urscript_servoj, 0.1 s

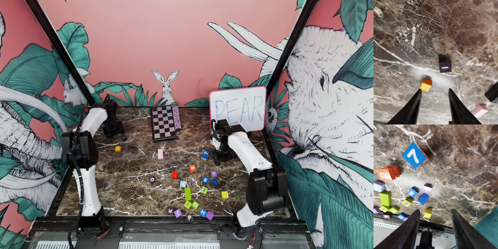R joints 13 92 74 -71 0 -10, 277 -240 122, 2 1 -100, 39 -92 0, 59. L joints 3 130 113 -71 -2 -27, 450 328 73, 3 2 -100, 49 -87 0, 50. Camera -111 -73 895, 62 1 -78, 1 -100 0
servoj([0.2239, 1.6027, 1.2840, -1.2434, 0.0023, -0.1804]) # right
rq_move(93) # right
servoj([0.0544, 2.2662, 1.9797, -1.2370, -0.0289, -0.4733]) # left
rq_move(119) # left

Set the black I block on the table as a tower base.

servoj([0.0428, 1.5500, 1.2288, -1.2344, -0.0027, -0.3915]) # right
rq_move(91) # right
servoj([0.0347, 2.5214, 2.4127, -1.4745, -0.0051, -0.6205]) # left
rq_move(122) # left
